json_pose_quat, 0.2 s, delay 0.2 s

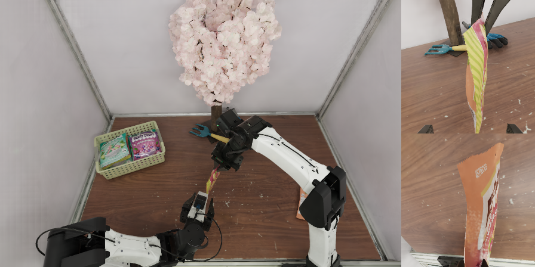R 310 9 187, 0 40 -91, -45 -82 -36, 10. L 212 62 139, 94 -28 -18, -30 -95 -11, 58. Camera -112 52 882, 64 2 -76, 0 -100 -2
{"right": {"position": [0.310, 0.009, 0.187], "rotation": [0.201, -0.952, 0.227, 0.047], "gripper": 0.010}, "left": {"position": [0.212, 0.062, 0.139], "rotation": [0.056, 0.753, -0.154, 0.638], "gripper": 0.058}}

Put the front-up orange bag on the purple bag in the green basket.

{"right": {"position": [0.311, 0.008, 0.189], "rotation": [0.204, -0.951, 0.227, 0.042], "gripper": 0.000}, "left": {"position": [0.245, 0.046, 0.140], "rotation": [0.076, 0.744, -0.155, 0.645], "gripper": 0.056}}
